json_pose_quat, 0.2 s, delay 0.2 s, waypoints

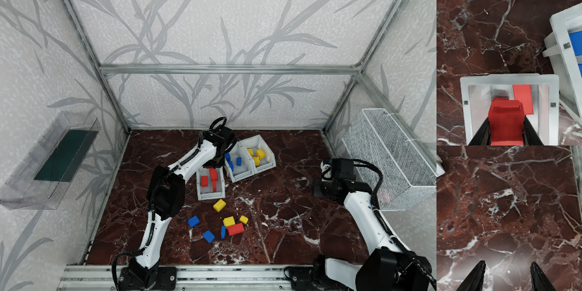R 294 -355 136, 47 -8 -88, -17 -99 0, 51. L 431 91 109, 30 17 -94, 9 -98 -15, 31. Camera -106 58 904, 63 0 -78, 0 -100 0
{"right": {"position": [0.294, -0.355, 0.136], "rotation": [0.021, 0.965, -0.082, 0.247], "gripper": 0.051}, "left": {"position": [0.431, 0.091, 0.109], "rotation": [0.080, -0.984, -0.035, -0.156], "gripper": 0.031}}

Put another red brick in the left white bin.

{"right": {"rotation": [0.020, 0.965, -0.081, 0.248], "gripper": 0.050}, "left": {"position": [0.429, 0.106, 0.112], "rotation": [0.106, -0.981, -0.062, -0.153], "gripper": 0.000}}
